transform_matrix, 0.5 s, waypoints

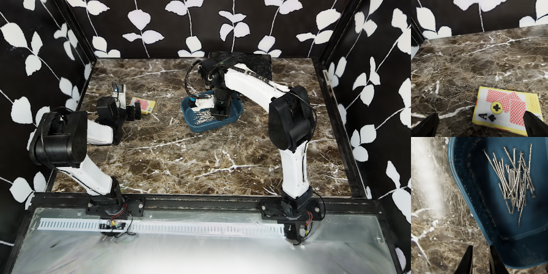R 318 -59 108, 5 4 -100, 100 -8 5, 15. L 403 324 80, 92 4 -40, -1 -99 -12, 95. Camera -193 -35 842, 50 3 -87, 3 -100 -2
right matrix: 0.074 0.996 0.048 0.318 0.996 -0.076 0.038 -0.059 0.042 0.045 -0.998 0.108; gripper: 0.015
left matrix: 0.402 -0.014 0.916 0.403 -0.119 -0.992 0.037 0.324 0.908 -0.124 -0.400 0.080; gripper: 0.095

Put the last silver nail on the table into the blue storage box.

right matrix: 0.084 0.996 -0.015 0.102 0.996 -0.084 -0.016 -0.073 -0.017 -0.013 -1.000 0.057
left matrix: 0.401 -0.014 0.916 0.403 -0.119 -0.992 0.037 0.324 0.908 -0.124 -0.400 0.081
